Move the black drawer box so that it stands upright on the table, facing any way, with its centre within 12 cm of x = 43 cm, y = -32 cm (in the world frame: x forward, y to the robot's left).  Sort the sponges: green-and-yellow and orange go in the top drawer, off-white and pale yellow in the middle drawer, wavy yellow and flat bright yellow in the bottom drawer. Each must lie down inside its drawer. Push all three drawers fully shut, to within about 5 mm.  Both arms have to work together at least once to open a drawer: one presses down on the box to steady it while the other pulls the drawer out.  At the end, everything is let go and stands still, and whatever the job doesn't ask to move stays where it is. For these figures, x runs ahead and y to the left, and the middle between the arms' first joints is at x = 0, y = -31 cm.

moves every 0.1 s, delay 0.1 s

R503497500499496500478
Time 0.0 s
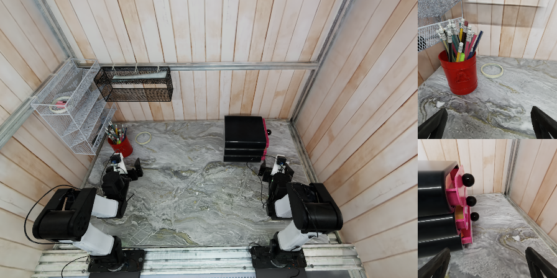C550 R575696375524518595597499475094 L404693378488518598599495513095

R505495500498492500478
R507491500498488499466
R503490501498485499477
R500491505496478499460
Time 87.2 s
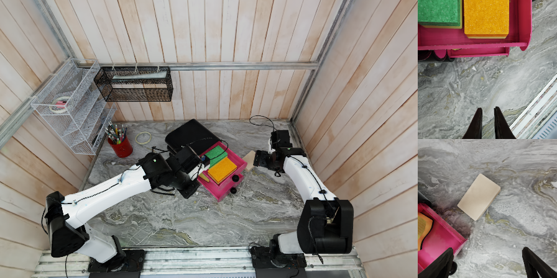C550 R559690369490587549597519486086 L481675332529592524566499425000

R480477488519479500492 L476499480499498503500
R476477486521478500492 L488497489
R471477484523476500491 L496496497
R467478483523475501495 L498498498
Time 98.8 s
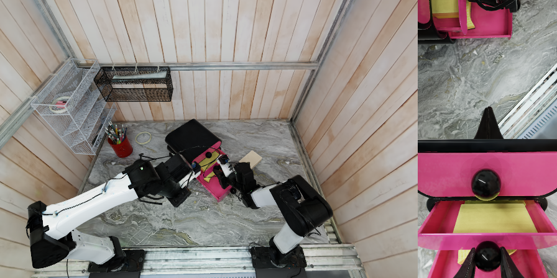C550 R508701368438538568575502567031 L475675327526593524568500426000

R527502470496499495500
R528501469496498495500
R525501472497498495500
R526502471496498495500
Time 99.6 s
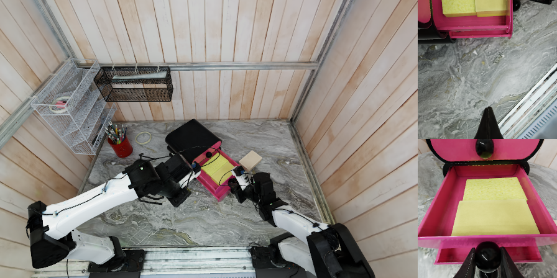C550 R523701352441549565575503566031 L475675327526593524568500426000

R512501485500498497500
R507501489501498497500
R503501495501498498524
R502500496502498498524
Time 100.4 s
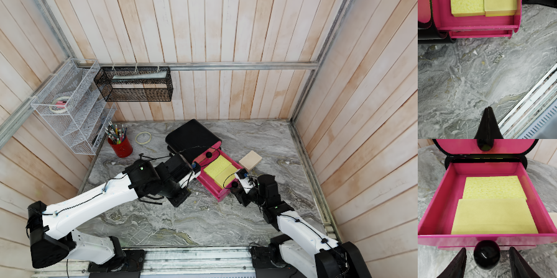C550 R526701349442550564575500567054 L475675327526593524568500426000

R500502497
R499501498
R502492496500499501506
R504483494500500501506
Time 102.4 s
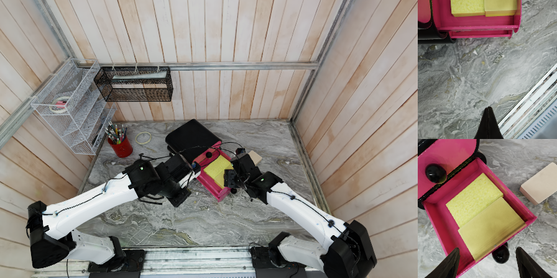C550 R522687354480580557598522503072 L475675327526593524568500426000

R501498508484529500500
R501499507484528499500
R501500506484528499500
R501501504484528498500
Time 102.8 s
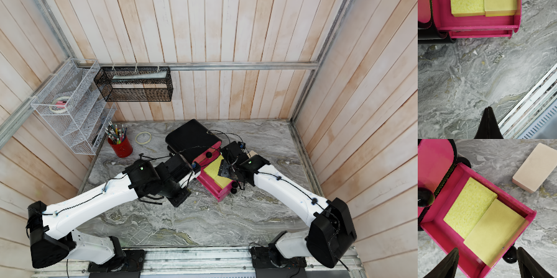C550 R520685358491588547594523476073 L475675327526593524568500426000

R501501503483527498500
R501501503483527498500
R502501501484526498506
R503502499484524498506
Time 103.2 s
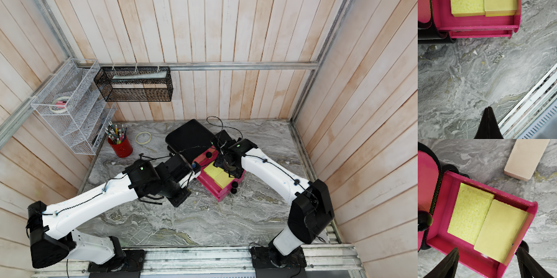C550 R517684362499594534586518452075 L475675327526593524568500426000

R504503497486520497500
R504503498486520497500
R503503498486519497500
R503503499486518497500
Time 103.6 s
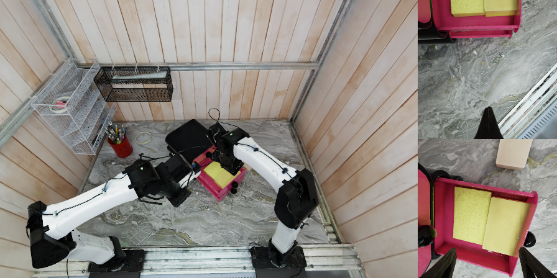C550 R515684364502597523576513436078 L475675327526593524568500426000

R505504496489514496500
R507505493492509496500
R508505492495506496500
R506504495496504496500
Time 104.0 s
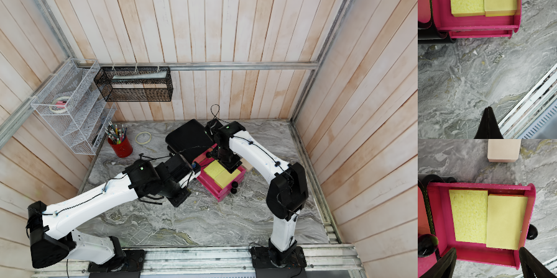C550 R515684364504599516569509429078 L475675327526593524568500426000

R506503497497503496500
R506503497497503496500
R505503499498502496500
R504502500499501497500
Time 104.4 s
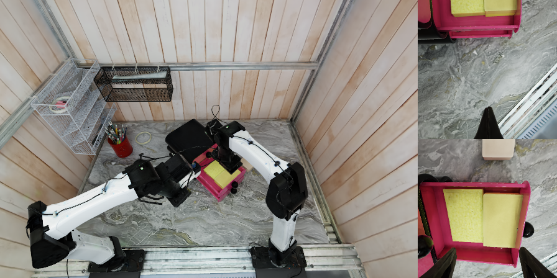C550 R516684362505599513568506427078 L475675327526593524568500426000

R503501501
R502500501
R501499502
hold
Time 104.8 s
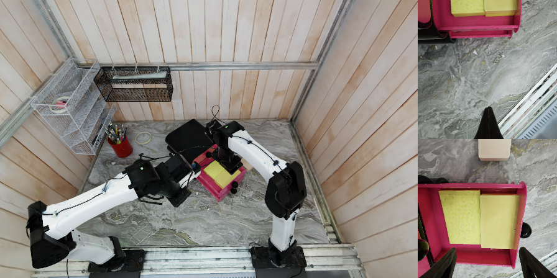C550 R517685362507599512568504427078 L475675327526593524568500426000

hold
hold
hold
R494505492499500501482
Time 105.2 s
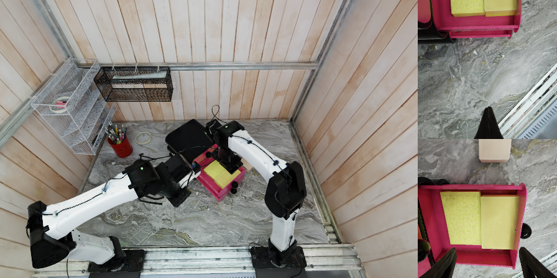C550 R517685363507599513568505427078 L475675327526593524568500426000

R487509484497500501482
R482513477495500502471
R478515472494500503480
R476516470494500504471
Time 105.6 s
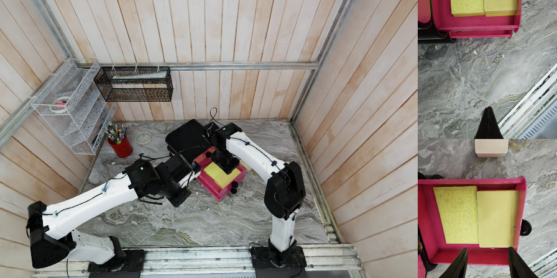C550 R514687358508599510567502426041 L475675327526593524568500426000

R476515470494501505480
R477516473495501505478
R479517476495501505487
R485521484497501505494
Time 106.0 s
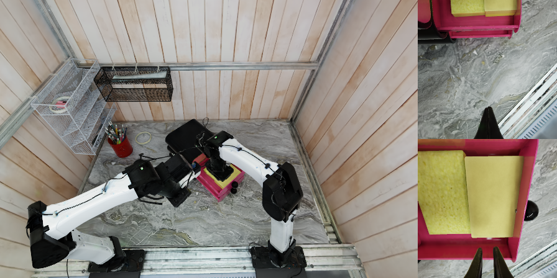C550 R508693351507600504567498426009 L475675327526593524568500426000

R489525490498501505500
R492527494499501504500
R492527496500500504500
R492519497500500504500
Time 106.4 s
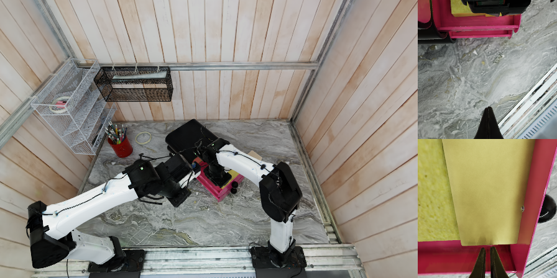C550 R508701349507600502566497425008 L475675327526593524568500426000

R492512497500499504500
R496506500500506503506
R502504502499513503506
R507504503499519502510
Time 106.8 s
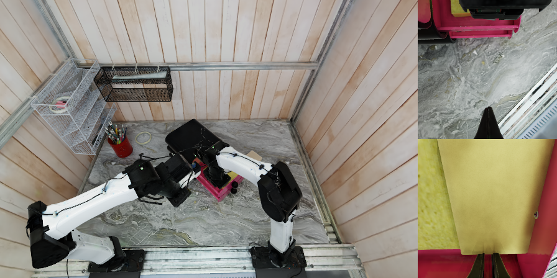C550 R507702350505600504564500423014 L475675327526593524568500426000

R509504503498522502507
R511504504498524502510
R511504504498524501507
R507504501498518501500
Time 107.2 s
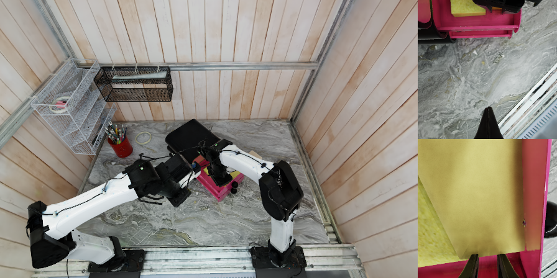C550 R510703352504600503545500411027 L475675327526593524568500426000

R505504499499511500500
R501504498499506500512
R498504497499503500512
R497504498499502500515
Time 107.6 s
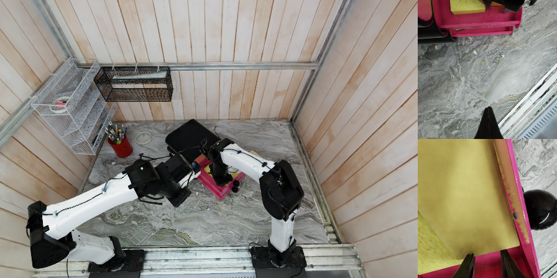C550 R511703353504600502537500407038 L475675327526593524568500426000

R495503499499501500510
R493502500499501500514
R492501501500501500509
R493501501500501500513
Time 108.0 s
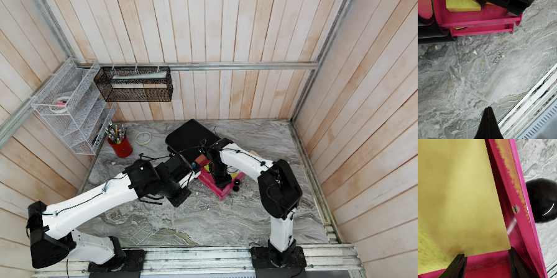C550 R510703354504600501536500407056 L475675327526593524568500426000

R493501500499500500509
R495501499499500500505
R498503497
R496501493499492499500
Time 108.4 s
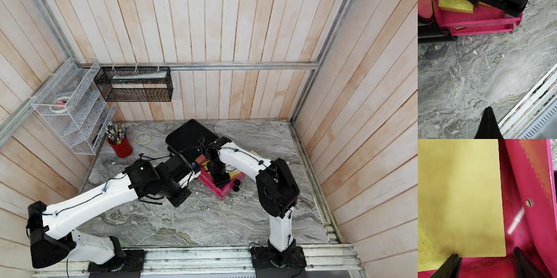C550 R508703355503600502536501407065 L475675327526593524568500426000

R492498490499483499500
R492485490499483499500
R493472490498486500500
R502466500499493498506
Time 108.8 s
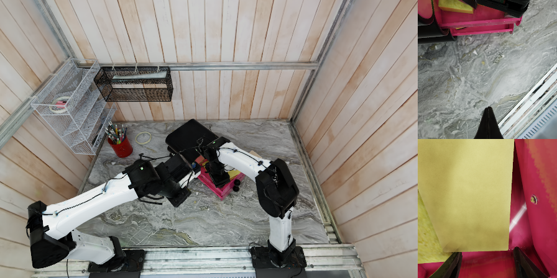C550 R506700355504600504545502411065 L475675327526593524568500426000

R513467508500497495506
R523472515500500491512
R530478519500502488510
R525488511499501490505
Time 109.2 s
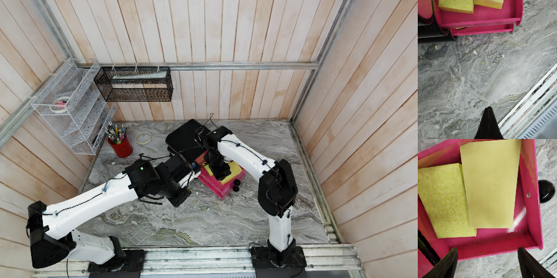C550 R509689361507599508544504410080 L475675327526593524568500426000

R517496500498499493500
R509500493497497495500
R504501493497497497500
R503501495498497498500
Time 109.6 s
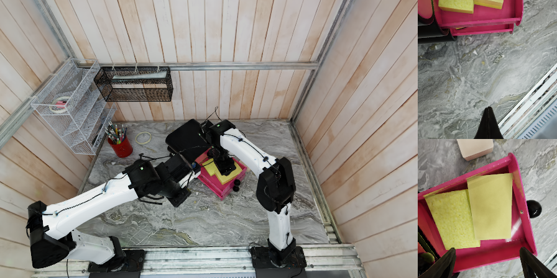C550 R513687363512599507543502410080 L475675327526593524568500426000

R502501496498497498500
R501501496
R500501497
R499501498
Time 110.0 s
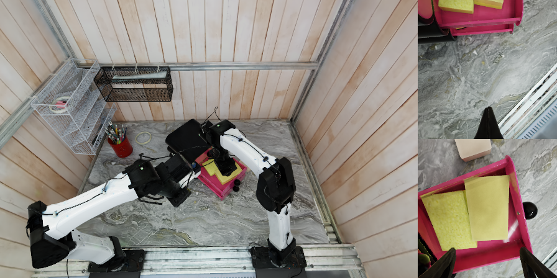C550 R514687362513599506544500410080 L475675327526593524568500426000

R499501499
hold
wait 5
R500512501501498499500
R500525501502496498500
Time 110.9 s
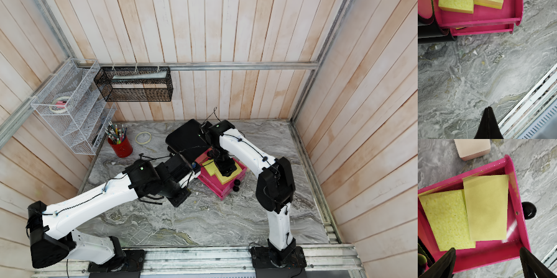C550 R514688362514599506545499411080 L475675327526593524568500426000

R500532501502496498500
R499530503503497499500
R496523508505498502500
R496521508505499502500
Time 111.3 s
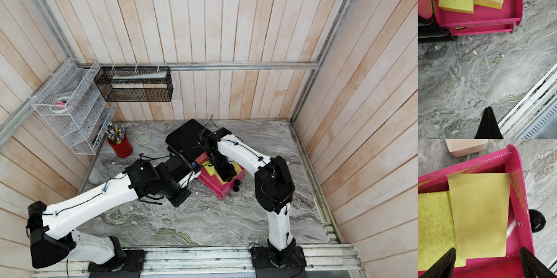C550 R515698360518598505548496413080 L475675327526593524568500426000

R496514507504499502500
R497507506504500502500
R498503504503500502484
R501503500502500501484
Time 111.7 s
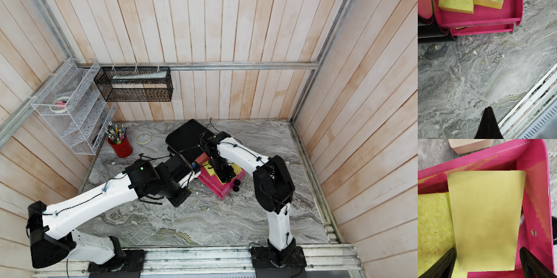C550 R514701362517598507549498413072 L475675327526593524568500426000

R501502499501500501492
hold
R501504500
R501510500
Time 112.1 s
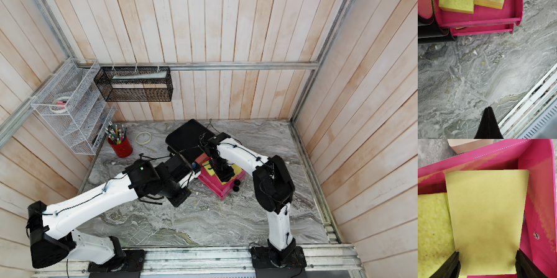C550 R514702361517598507549498413064 L475675327526593524568500426000

R500509500
R500505501
R499501502
R499501502
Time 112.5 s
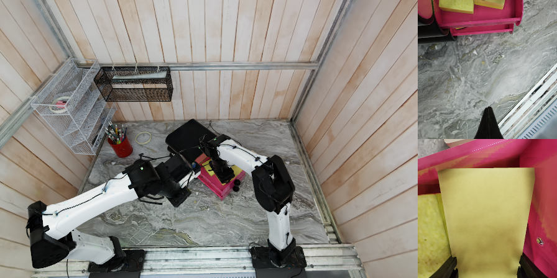C550 R515704361517598507549498413064 L475675327526593524568500426000

R500501501502500501487
R500501501502500501487
R500500501501500501494
hold
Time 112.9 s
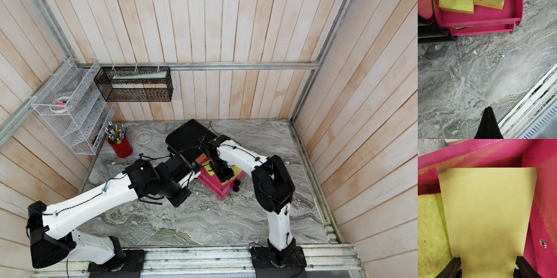C550 R514705361517598508549498413056 L475675327526593524568500426000

hold
hold
R500499501501500501506
R500498501
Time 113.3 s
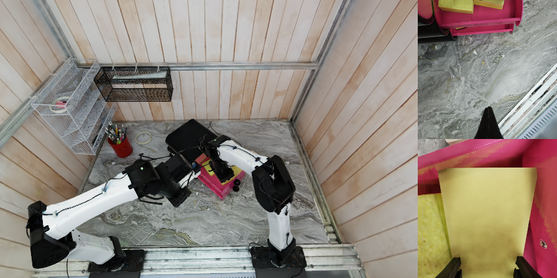C550 R514705361516598508549499413056 L475675327526593524568500426000

R500484500
R500469500
R500461500
R505453503
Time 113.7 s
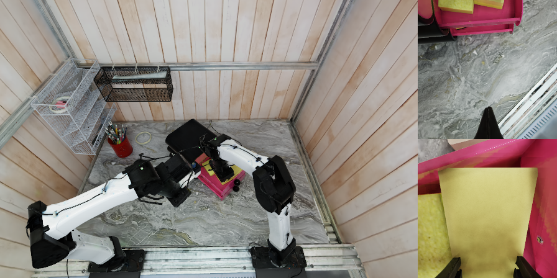C550 R514700362515598509549500413056 L475675327526593524568500426000

R512451504
R514457502498499498500
R524469509499497498500
R534483514498495496500
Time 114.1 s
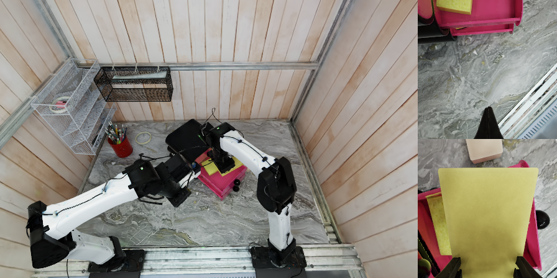C550 R515688366513598512551504414056 L475675327526593524568500426000

R540490521499494496500
R529490518500495497500
R526490520502493498500 L508504510500500503500
R527492524502492498500 L517507520500501505500
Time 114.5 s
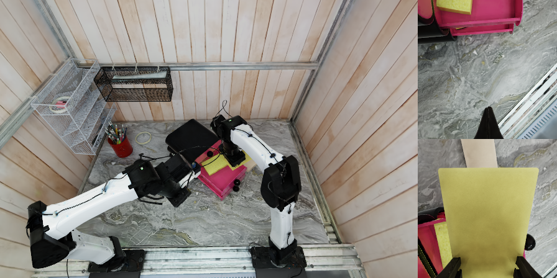C550 R526687372516598511553501415056 L475675327526593524568500426000

R531493529502492498500 L525510529500501507500
R525493526503494499500 L517507523501501505500
R524496528503494498500 L514505525502500505500
R525501528502492498500 L514503528503500506500
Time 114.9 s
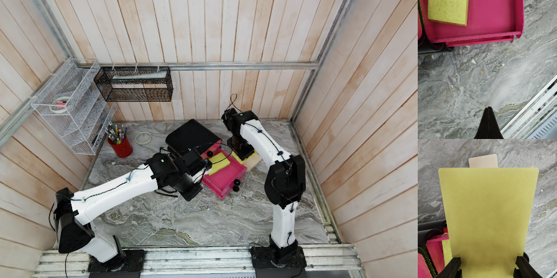C550 R536684378516598514557503418056 L484679333521595522566502425000

R528501534502492498500 L520505535503500507500
R523501528502494499500 L512508526502500508500
R524501529502494499500 L506508520501500508500
R524501529502493499500 L503505518501500508500
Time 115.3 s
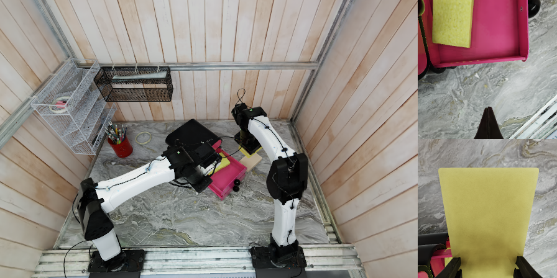C550 R545684385517597517561503421056 L492681342517596523565506425000

R528500535502492499500 L507503522501500507500
R522501528502494499500 L502505518501500506500
R524502528501493499500 L500508516500499507500
R523502527501493499500 L500507515500499508500
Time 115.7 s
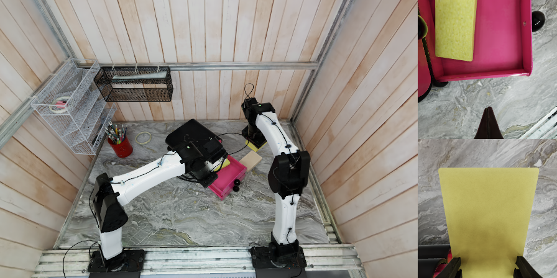C550 R554684393517596520565504424056 L496682347515596524565509424000

R523501530501492500500 L504505517501500507500
R522503524500494500500 L501506515501500507500
R514504514499495501500 L499508514500500507500
R504505507499496501500 L500506515500499507500
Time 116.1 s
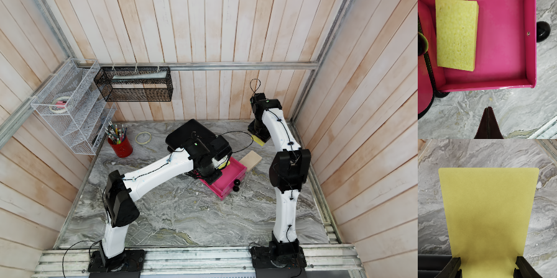C550 R561683401518595524569505428056 L500683351512596524564511424000

R498504503499497502500 L501507516500499507500
R496504503 L496507511500499507500
R496505502 L493507509500499507500
R497505502 L493505508500499506500
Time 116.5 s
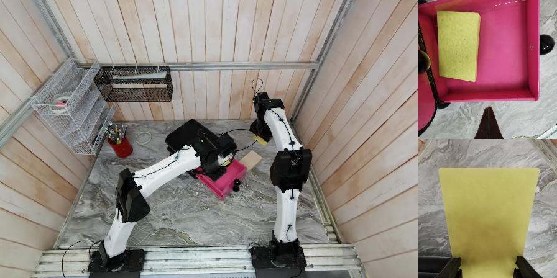C550 R562683401517596524571504430056 L503684354510597524563513424000

R498504502 L496504511500499506500
R498504502 L496506511500499506500
R499502502 L495507510499499506500
L493508508499499507500
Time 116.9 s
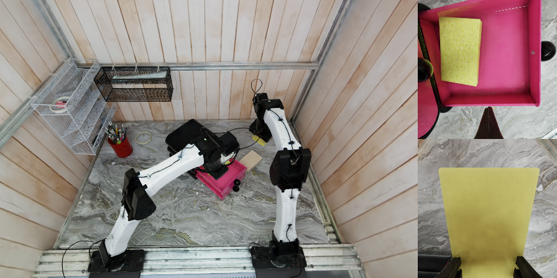C550 R561685402516596522571505430056 L505684356509596525563514424000

R500498501 L492506507500499506500
R500498501 L491505505500499505500
L490505503499499505500
L491504504500499505500
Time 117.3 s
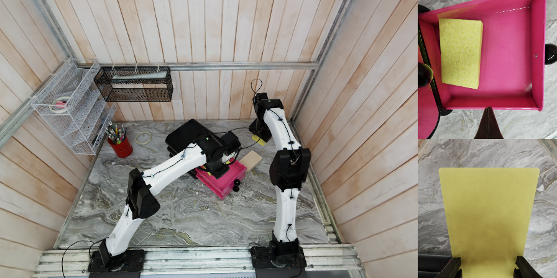C550 R561684402516596523571505430056 L505685357507597525563515424000

L491504504500499504500
L492505504500500504500
L492505503499500504500
L494505502499500503500
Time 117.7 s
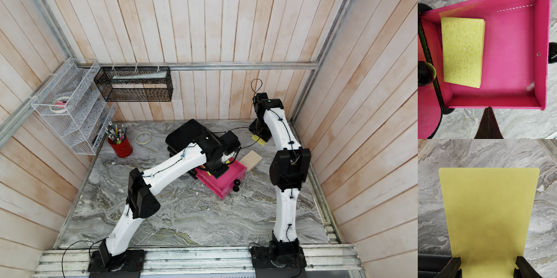C550 R561684402516596523571505430056 L504685358505597525563516424000

L497504501
L500500500
L501498500
L501498500
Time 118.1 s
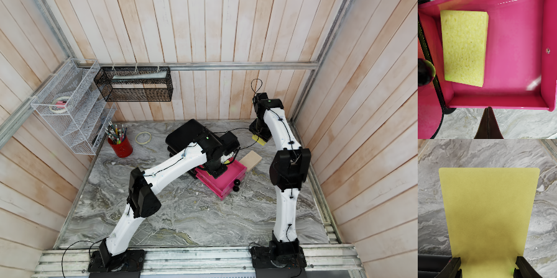C550 R561684402516596523571505430056 L503686358503597524562517424000

L501498500
L501498500
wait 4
L493509504500500504500
L485520508499500508500
L478530511498500512500
L474539513496500515500
L479541512497500512500
L483538508498500508500
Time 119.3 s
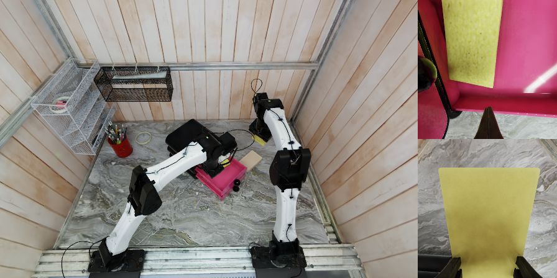C550 R561684402516596523571505430056 L497694362493597522561522424000

L490526504499501504500
L497512503
L504507506
L505513506
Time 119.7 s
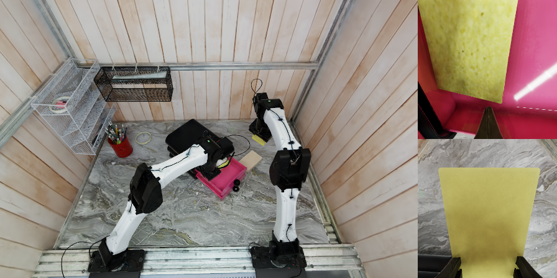C550 R561684402516596523571505430056 L494701363490597521559523423000

L503512505
L500512503
L501511502502500499500
L504510503504501496500
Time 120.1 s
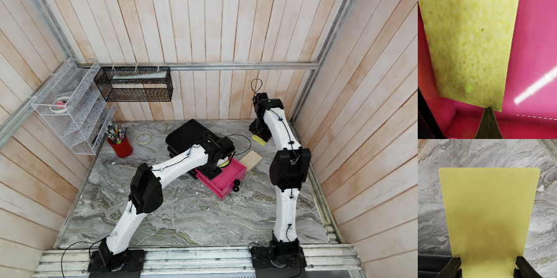C550 R561684402516596523571505430056 L496702364491597522559523423000

L503507502504501496500
L504501502503501496500
L511502498505502493500
L517501494507503489500
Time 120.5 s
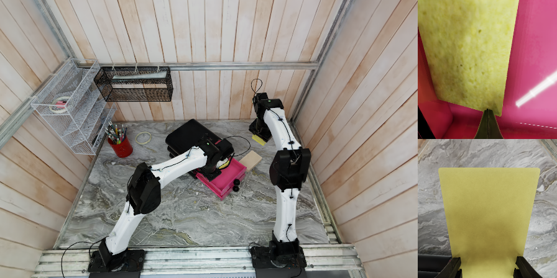C550 R561684402516596523571505430056 L496704365493597525559524423000

L522501493509504487500
L528501491510505486500
L530500487507504489500
L530499484504503491500
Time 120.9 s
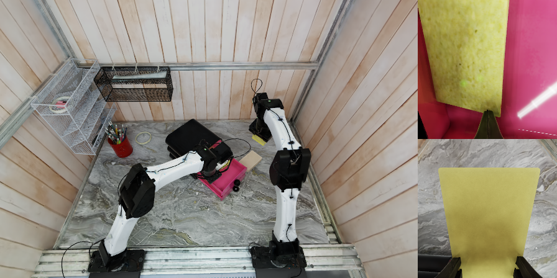C550 R561684402516596523571505430056 L499705364502594534559527424000

L529498481502502493500
L526499482501501494500
L523499485502500494500
L522499487503500493500
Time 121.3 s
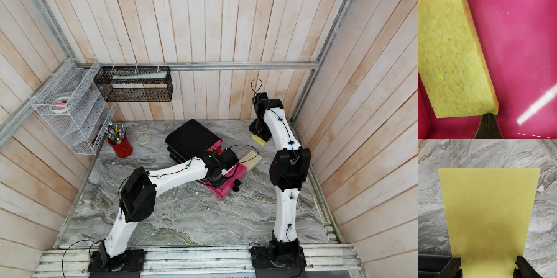C550 R561684402516596523571505430056 L506704358507593535558525422000

L517500491502499494500
L511501494502499496500
L502497494501499497500
L498493492
